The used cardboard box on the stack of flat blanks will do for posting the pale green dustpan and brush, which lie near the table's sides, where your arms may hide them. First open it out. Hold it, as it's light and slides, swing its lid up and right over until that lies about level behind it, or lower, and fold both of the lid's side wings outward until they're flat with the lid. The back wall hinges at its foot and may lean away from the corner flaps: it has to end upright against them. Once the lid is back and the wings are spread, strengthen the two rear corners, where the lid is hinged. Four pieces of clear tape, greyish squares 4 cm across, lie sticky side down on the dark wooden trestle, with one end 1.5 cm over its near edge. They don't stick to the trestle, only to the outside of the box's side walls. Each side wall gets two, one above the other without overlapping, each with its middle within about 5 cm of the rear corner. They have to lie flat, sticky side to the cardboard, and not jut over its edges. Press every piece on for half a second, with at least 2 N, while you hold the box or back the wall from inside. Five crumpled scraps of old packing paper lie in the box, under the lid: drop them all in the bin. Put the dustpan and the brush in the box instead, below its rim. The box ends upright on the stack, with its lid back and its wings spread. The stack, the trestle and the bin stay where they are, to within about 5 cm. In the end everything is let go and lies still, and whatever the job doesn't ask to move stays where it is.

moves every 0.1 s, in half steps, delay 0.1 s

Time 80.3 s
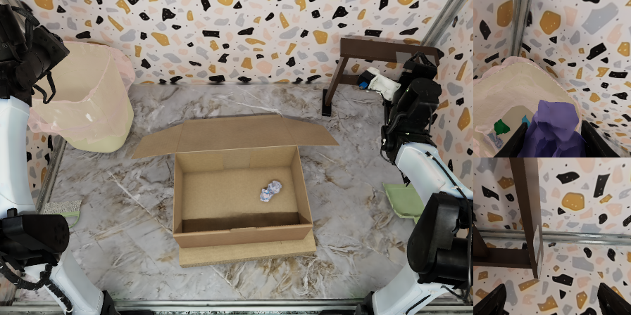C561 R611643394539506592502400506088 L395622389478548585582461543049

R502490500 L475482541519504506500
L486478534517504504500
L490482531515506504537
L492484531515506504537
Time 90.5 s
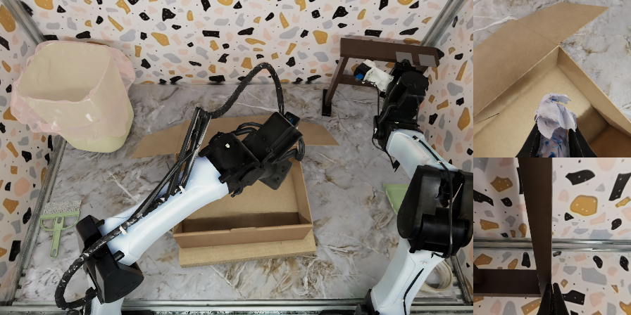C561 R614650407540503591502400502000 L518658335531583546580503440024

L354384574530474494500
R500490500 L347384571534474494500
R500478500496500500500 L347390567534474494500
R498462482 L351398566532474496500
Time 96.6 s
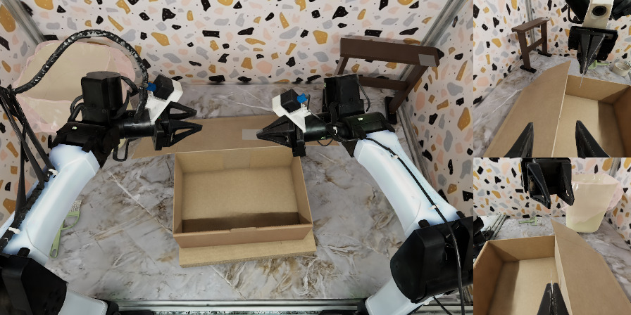C561 R512645344404527502503504600000 L481640349592529526527501404037

L584532466501550494500
L559508475501536494500
L542494479501528494500
L523488477499518494500
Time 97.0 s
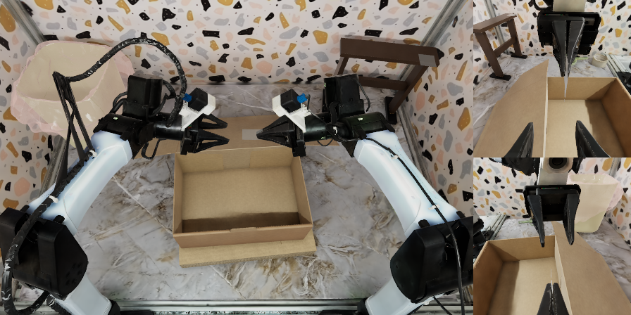C561 R512645344404527502503504600000 L494647348595529507506502400037

L511488476497514494500
L503492475495512495500
L503492477493510495500
L503492477493510495500
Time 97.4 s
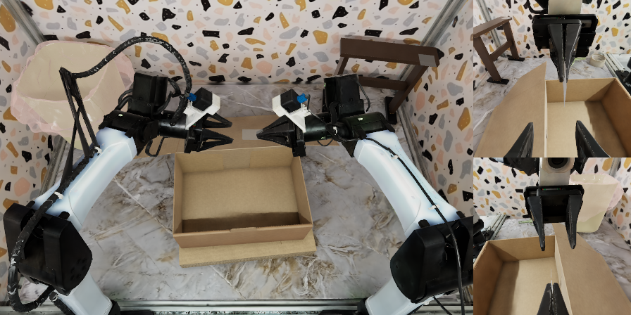C561 R512645344404527502503504600000 L496647348596529504504503400037

L503492477493510495500
L504492481493508495500
L502494486496506497500
L501494492
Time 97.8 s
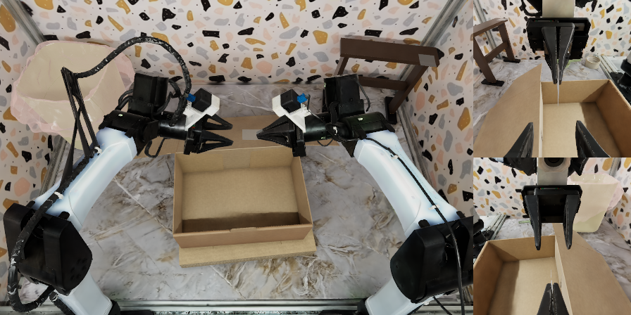C561 R512645344404527502503504600000 L496646346596527501501501400037

L502496496
hold
hold
hold
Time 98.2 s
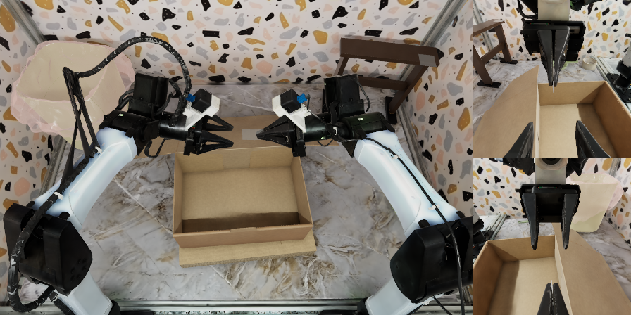C561 R512645344404527502503504600000 L497646345596526499499500400037

hold
L511498507502498500500
L526496511502496500500
L540494511
L548496514502494502500
L542502515502494502500
L532508516502494504500
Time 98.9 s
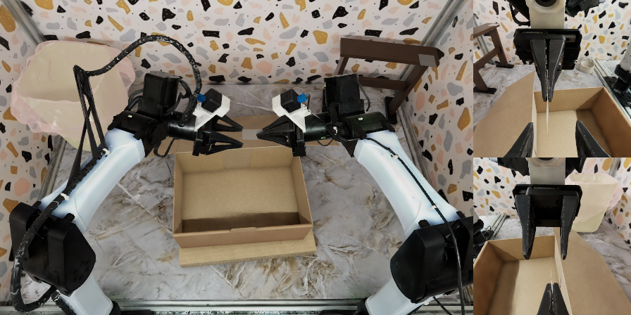C561 R512645345404527502503504600000 L503644343597525496496500400037

L516508518502492504500
L507506521502492504500
L502506520502492502500
L500506520504492502500
